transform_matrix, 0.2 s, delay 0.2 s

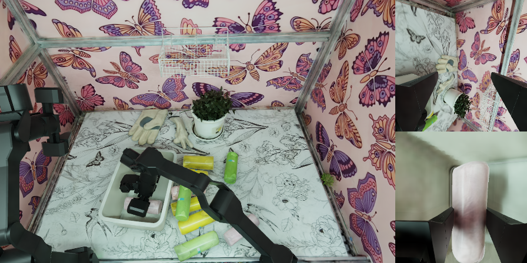R 208 154 67, -29 29 -91, 93 -13 -34, 38. L 357 340 374, 78 -2 -62, 62 -3 78, 86. Camera -121 -52 883, 63 0 -77, -2 -100 -1
right matrix: 0.214 0.933 -0.289 0.208 0.948 -0.127 0.292 0.154 0.235 -0.336 -0.912 0.067; gripper: 0.038
left matrix: 0.032 0.620 0.784 0.357 0.999 -0.030 -0.017 0.340 0.013 0.784 -0.621 0.374; gripper: 0.086

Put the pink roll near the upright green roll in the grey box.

right matrix: 0.218 0.927 -0.305 0.208 0.954 -0.137 0.267 0.154 0.205 -0.350 -0.914 0.040; gripper: 0.033
left matrix: 0.032 0.620 0.784 0.357 0.999 -0.030 -0.017 0.340 0.013 0.784 -0.621 0.375
